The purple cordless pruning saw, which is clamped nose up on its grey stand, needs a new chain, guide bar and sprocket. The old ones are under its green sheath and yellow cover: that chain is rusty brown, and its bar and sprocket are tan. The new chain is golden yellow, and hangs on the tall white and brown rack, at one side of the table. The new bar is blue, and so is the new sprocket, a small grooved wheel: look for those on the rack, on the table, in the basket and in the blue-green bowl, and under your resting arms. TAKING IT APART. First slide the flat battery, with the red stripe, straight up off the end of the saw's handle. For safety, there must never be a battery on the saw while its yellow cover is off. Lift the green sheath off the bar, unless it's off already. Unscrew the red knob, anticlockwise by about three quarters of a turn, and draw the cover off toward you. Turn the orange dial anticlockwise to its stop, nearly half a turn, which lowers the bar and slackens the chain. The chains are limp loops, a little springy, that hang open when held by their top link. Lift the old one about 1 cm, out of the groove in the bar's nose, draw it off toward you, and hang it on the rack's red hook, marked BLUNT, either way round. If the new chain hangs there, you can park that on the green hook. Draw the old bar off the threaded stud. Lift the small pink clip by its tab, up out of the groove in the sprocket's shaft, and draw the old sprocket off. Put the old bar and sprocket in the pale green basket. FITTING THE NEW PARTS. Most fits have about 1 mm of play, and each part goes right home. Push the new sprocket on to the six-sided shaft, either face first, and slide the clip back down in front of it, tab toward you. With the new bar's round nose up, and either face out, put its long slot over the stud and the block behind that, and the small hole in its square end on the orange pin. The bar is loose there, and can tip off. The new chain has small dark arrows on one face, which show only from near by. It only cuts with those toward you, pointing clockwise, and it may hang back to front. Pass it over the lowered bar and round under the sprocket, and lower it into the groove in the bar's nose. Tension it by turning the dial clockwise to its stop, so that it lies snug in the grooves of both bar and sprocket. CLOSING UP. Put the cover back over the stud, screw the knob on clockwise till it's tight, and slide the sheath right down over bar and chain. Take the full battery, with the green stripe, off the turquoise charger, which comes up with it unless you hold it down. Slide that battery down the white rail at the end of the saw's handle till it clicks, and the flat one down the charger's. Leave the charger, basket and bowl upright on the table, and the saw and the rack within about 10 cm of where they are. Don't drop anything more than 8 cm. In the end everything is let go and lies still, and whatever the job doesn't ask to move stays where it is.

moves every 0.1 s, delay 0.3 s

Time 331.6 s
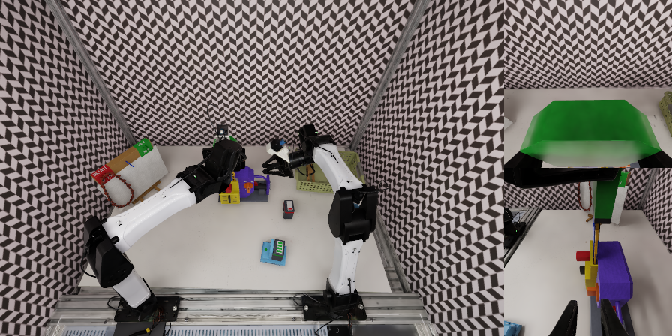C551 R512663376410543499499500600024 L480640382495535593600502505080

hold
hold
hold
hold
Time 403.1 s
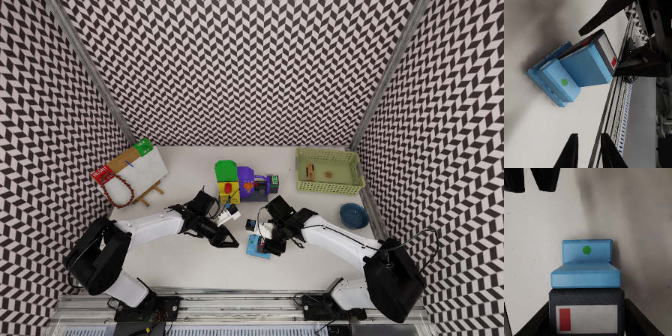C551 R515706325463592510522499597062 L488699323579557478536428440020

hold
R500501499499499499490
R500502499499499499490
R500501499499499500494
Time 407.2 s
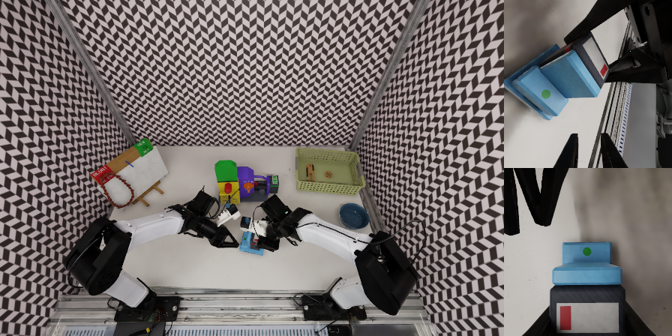C551 R508706328457589512521497598054 L488699323579557478536428440020

R510512493495502492500
R509511494496502492500
R507509494496502493500
R505506495497502494500
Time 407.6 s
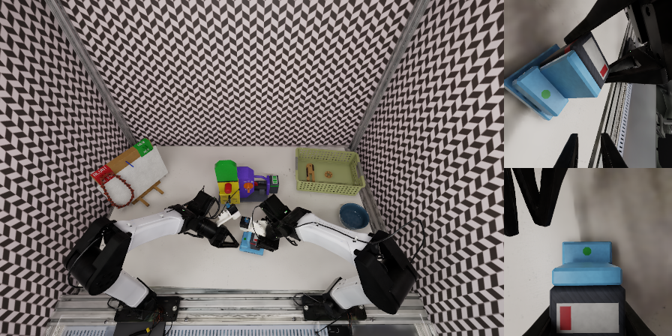C551 R508706328458590512521497598054 L488699323579557478536428440020

R505506496497502495500
R504504497497502496500
R502501498498502497500
R502500499498502497500
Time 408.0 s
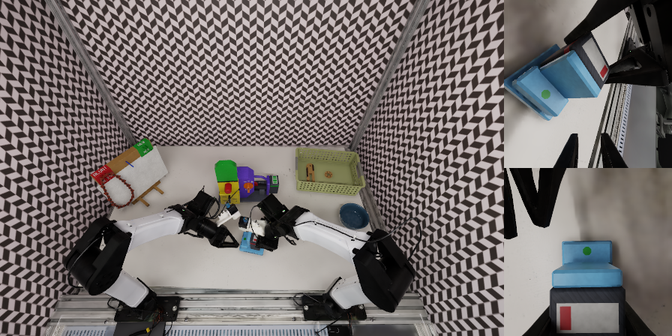C551 R508706328460591511522497598054 L488699323579557478536428440020

R502501499498502497500
R503501499498501498500
R503501499499501498514
R503501499499501498506
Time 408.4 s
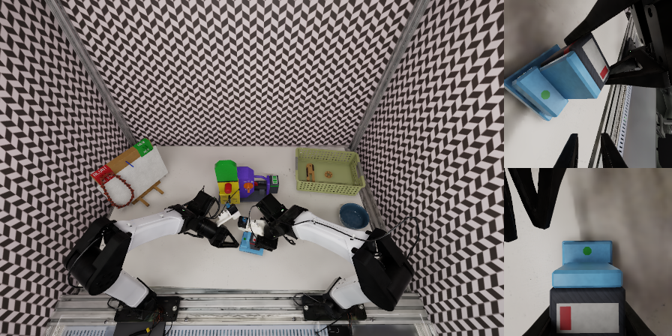C551 R508706328462592511522498598054 L488699323579557478536428440020

R502501499
R501500500500501500495
hold
R499499502
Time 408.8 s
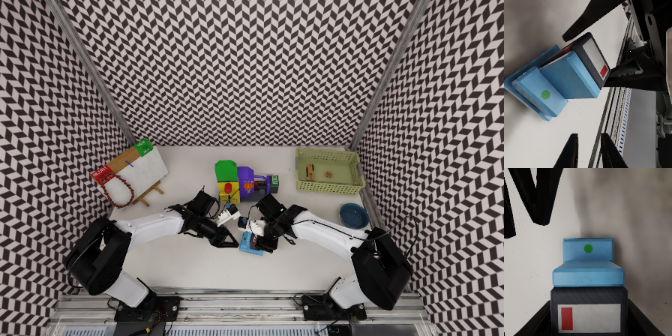C551 R509706328464593510522498597062 L488699323579557478536428440020

R499498502
R499498502501500501490
R499499501501500501490
R499499501500500501494
R499499501500500501495
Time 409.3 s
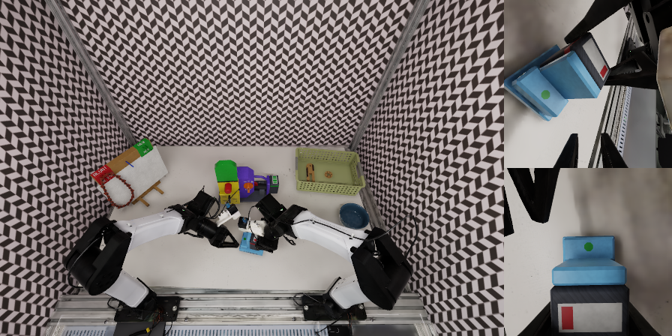C551 R509706328464593510523499597057 L488699323579557478536428440020

R499499501500500501495
R499499501500500501495
R499502501499500499505
R499505501498501498500
R499505501498501497500
R500508500498501497500
R501511499498500497500
R502512498498500497500
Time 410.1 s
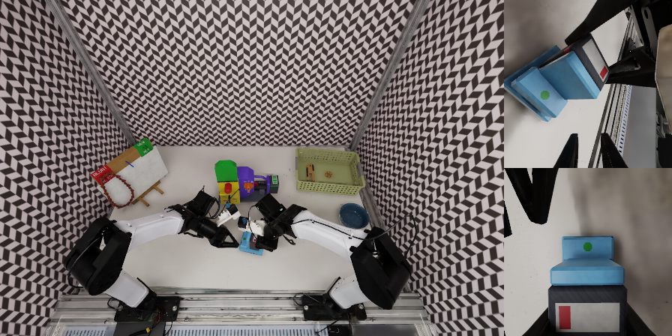C551 R509706328464593510523499597054 L488699323579557478536428440020

R502515498498500497500
R503518497498500497500
R503519497498500497500
R505521496498500497500
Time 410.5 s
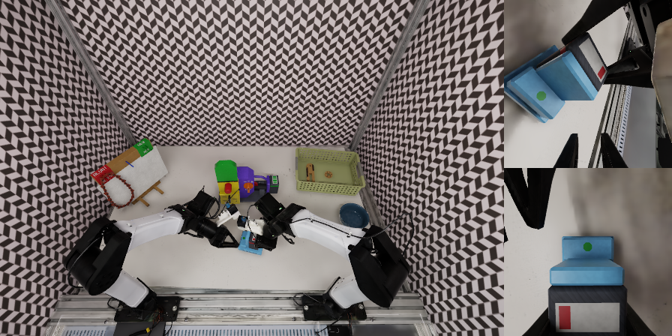C551 R508706329464593510523499597054 L488699323579557478536428440020

R505524495498500496500
R506525495498500496500
R507528494497500495500
R509531493497500495500
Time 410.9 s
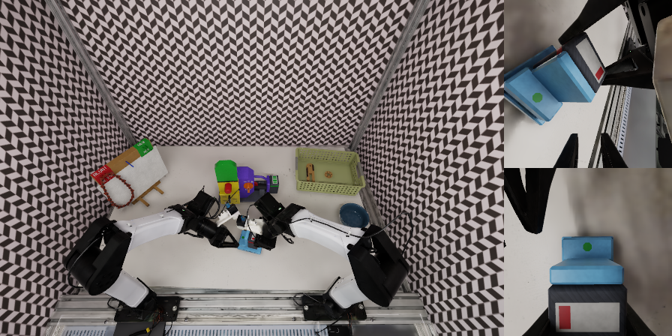C551 R507706329463592511524498597054 L488699323579557478536428440020

R510531492496500494500
R512531491496500493500
R514531490495500491500
R515531489495500490500
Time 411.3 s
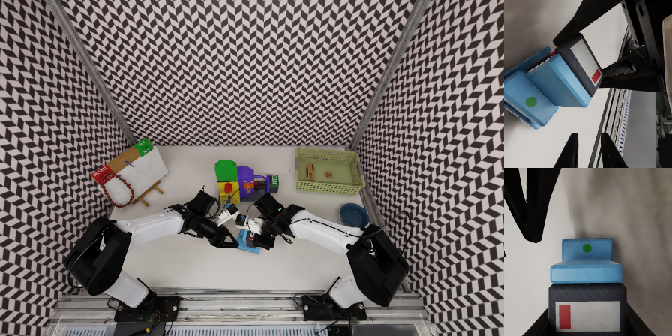C551 R505706330459591512523498597054 L488699323579557478536428440020

R516531489494500490500
R517531489494500490500
R517531488494500490500
R517531488494500490500
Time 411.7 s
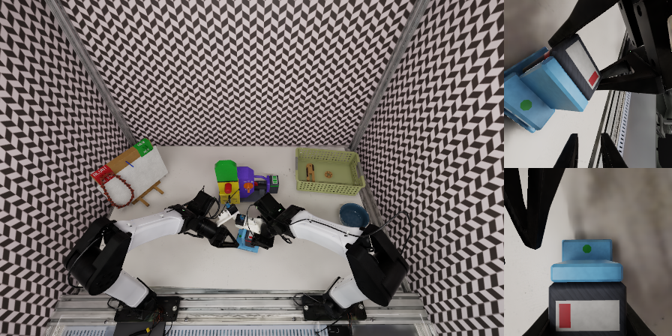C551 R504707331458590513523497597054 L488699323579557478536428441020

R517531488494501490500
R515529489494501490500
R514526490495501490500
R513526490495501490500
R512524491495501490500
R510521492495501491500
R510521492495501491500
R509518493495501491500
R508516493496501491500
R507516494496501491500
R508516494496501492500
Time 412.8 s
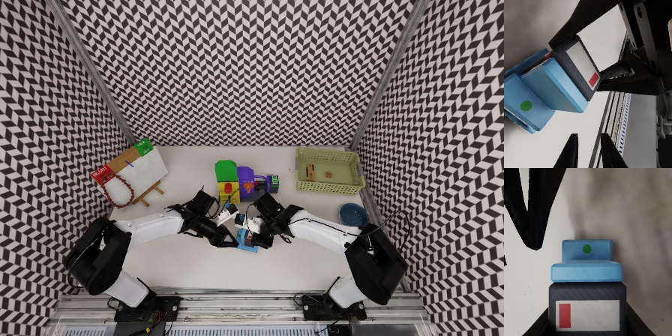C551 R504707331458590512523498597054 L487699324579557479536428441020

R508516494496501493500
R508516493497501493500
R508516494497501493500
R508516494497501493500
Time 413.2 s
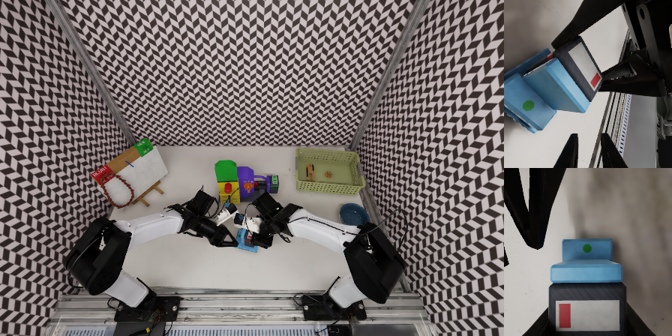C551 R504706331459590512523498597054 L487699324579558479537428441020

R508516494497501493500
R508516494497501493500
R508516494497501493500
R508516494497501493500
R508516494497501493500
R508516494497501493500
R508516493497501493500
R508516494497501493500
R508516494497501493500
R508516494497501493500
R508516494497501493500
R508516494497501493500
R508516494497501493500
R508516494497501493500
R508516494497501493500
R508516494497501493500
R508516494497501493500
R508516494497501493500
R508516494497501493500
R508516494497501493521
R508516494497501493521
R507514495497501494513
R505508497499501497500
R503503499
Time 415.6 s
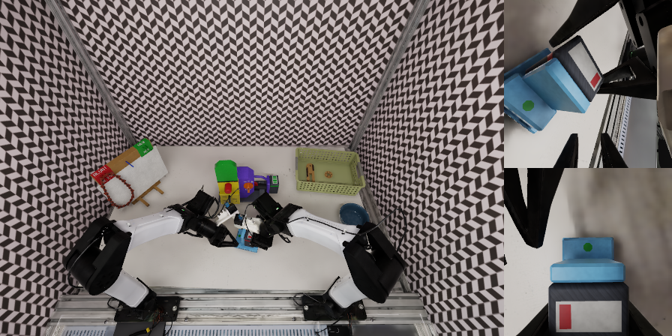C551 R504708330461591511523499597067 L487699324579558479537428441020

R502501500
R502495500
R503489500
R507480498
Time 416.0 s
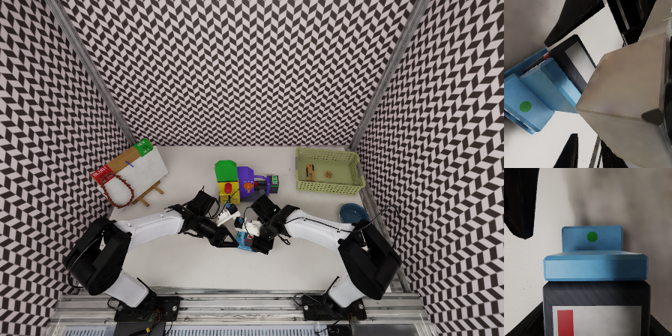C551 R506711329465593509524500597074 L487699324579558479536429440020

R511471497
R513462496 L499501502
R513458498 L499501503
R512463497 L499501503
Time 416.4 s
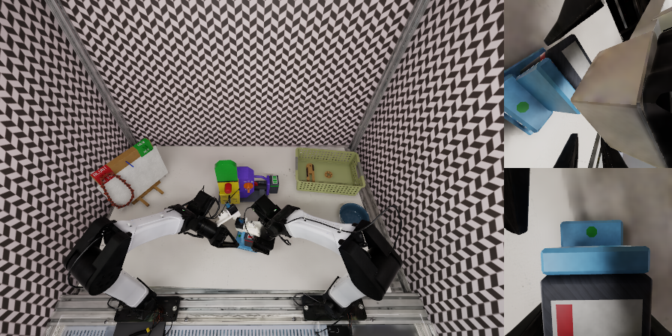C551 R507710328467594509525499597074 L488699323579557478535428440020

R511469495499497501500 L499501503
R510476493499497500500 L499501503
R508479494499497501500 L499501503
R504482495500497502500 L499501502
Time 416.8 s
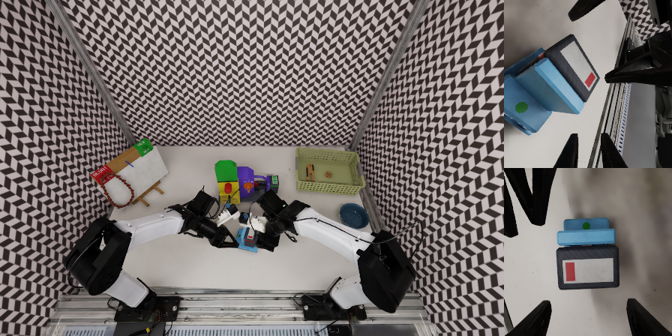C551 R511701329466593511527498596074 L488699323579557478535428440020

R502485497500497503500 L499501502
R500486498500497503500
R499486499501497503500
R498486499501497504500
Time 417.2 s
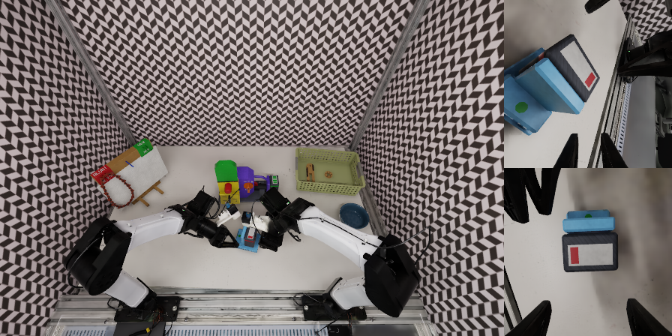C551 R513698327468594510526499596074 L488699323579557478535428440020

R498486500501497504500
R497488500501498504500
R498492499500498503500
R498497498
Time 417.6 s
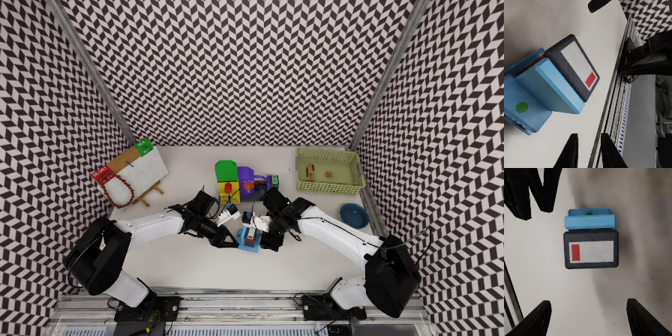C551 R514698327468594509526499597074 L488699323579557478535428440020

R500500498
hold
hold
hold
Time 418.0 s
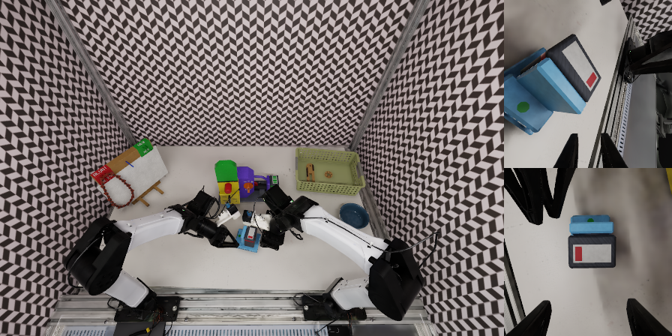C551 R513695327465593509524499597074 L488699323579557478536428440020

R494501503 L495496500
R489502506500501499500 L490493501
R484503508 L480486502
R482506509 L473478502
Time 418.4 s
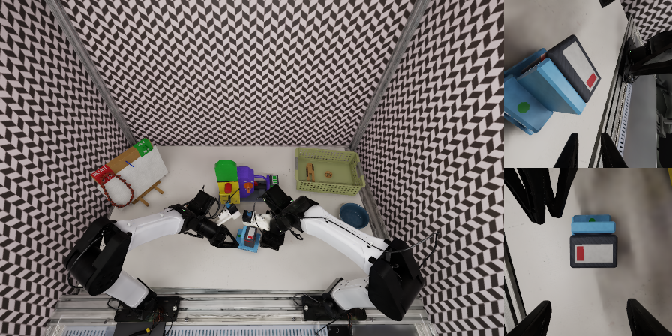C551 R513695327465593509523500597074 L488699323579557478536428440020

R483511507 L469472500
R483513508500502498500 L468468496501503497500
R486516508501503498500 L465469492500504497500
R488519507502503498500 L462471489499504497500
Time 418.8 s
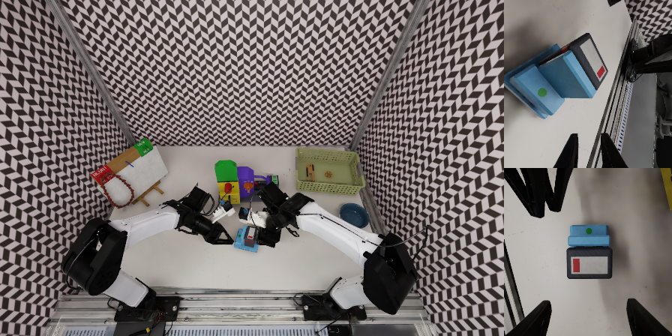C551 R509694329464593509523500597074 L481697326578559480540429442020

R492516506502502498500 L472478486499504497500
R494516504501502498500 L471479485499505496500
R496519502500502497500 L470480484499505496500
R497520501500502497500 L469479487499505496500
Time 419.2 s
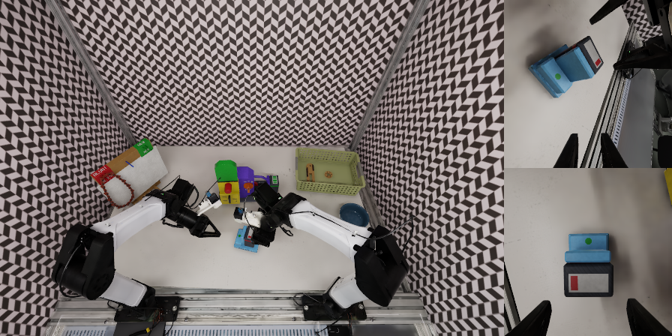C551 R506696331464593509524500597074 L470689329578560483541430442020

R498521500500501497500 L472481488499504496540
R499521499500501496500 L479485485498505497540
R499521499499501496500 L483489485497504497522
R500520498499501496500 L487491487497503498500
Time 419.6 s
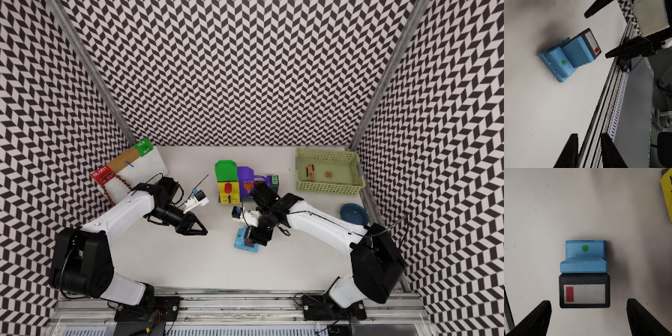C551 R504697332463592510524499597074 L460684329579559483539430440029

R500520498499501496500 L489493489497503498500
R501520498499501496500 L491493490497503499500
R500520498499501496500 L491494491497502499500
R501520498499501496500 L492495491497502499500
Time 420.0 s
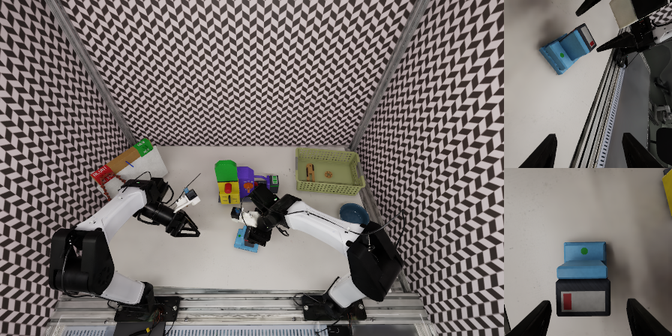C551 R503699332463592510524499597074 L455681327579558481537430439060

R500521497499501496500 L495496491497502499500
R499523497499501496500 L498497492497502499500
R500522497499501496500 L499498492497501499500
R501520497499502496500 L499498493497501499500
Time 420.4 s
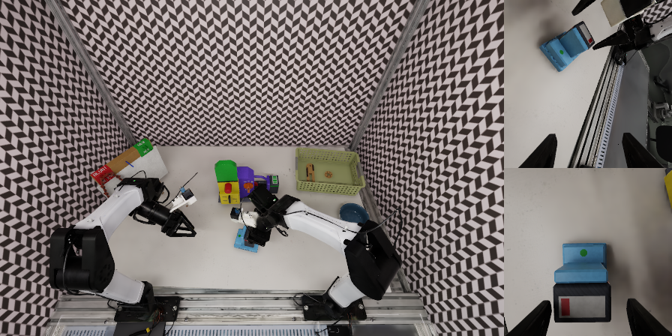C551 R502700333463592510524499597074 L452680327579558481536430439060

R502517498500502496500 L499498493497501499500
R502515498500502496500 L500498494
R503515497499501496500 L500499496
R503515497499501496500 L500499498
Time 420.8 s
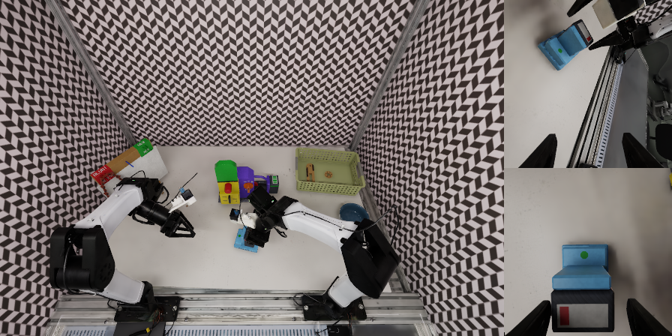C551 R502702332463592510524499597074 L452680326579557480535429439060

R503514497499501496500
R502509498
R500503500
hold
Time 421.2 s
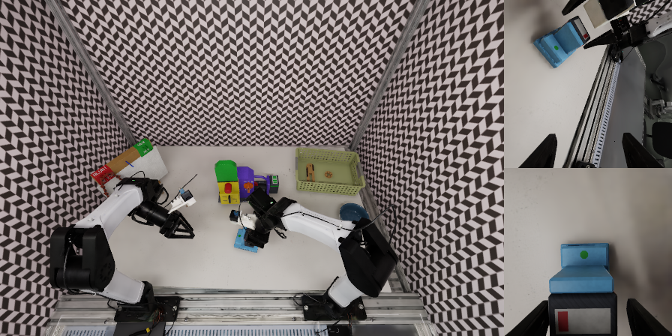C551 R502705332465593510525499597074 L452680325579557478535428440060

hold
R500499500500500501472
R500499500500500500472
R500499500500500500485
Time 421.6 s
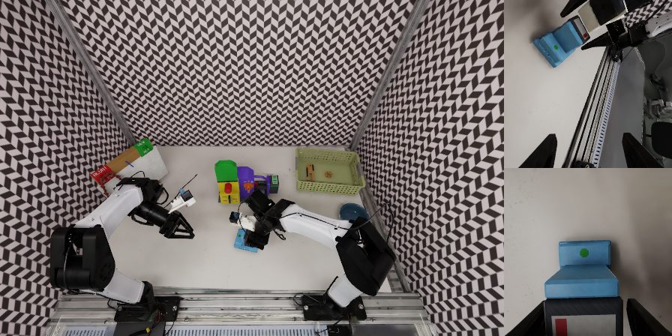C551 R502706332466594510525498597074 L452680325579556478535428440060

R500499500500500500493
R500499500500500500493
R500500500500500500493
hold
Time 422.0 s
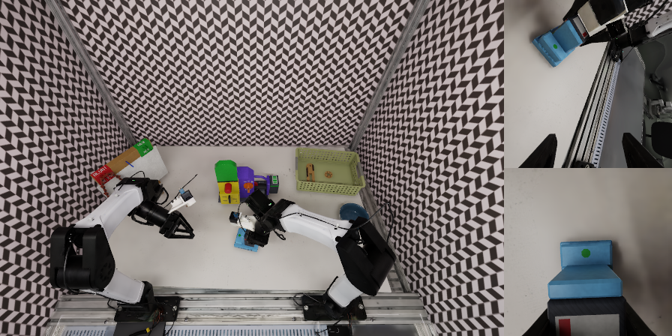C551 R502706332466594510525498597054 L452680325579556478535428440060

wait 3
R500495500
R500490500
R502486499
R504481498500499501490
R511482494
R518482491501498502490
R523484489502497503490
R525486488502496504490
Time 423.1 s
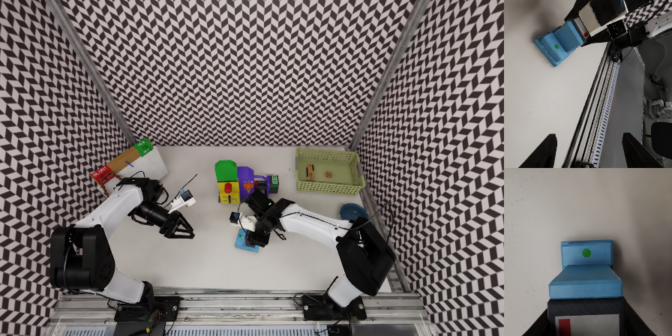C551 R503706331468594509525500597054 L452680325580556478534428440060

R523487489502495504490
R520487489502495505490
R518486488502494506490
R518487487502494506490
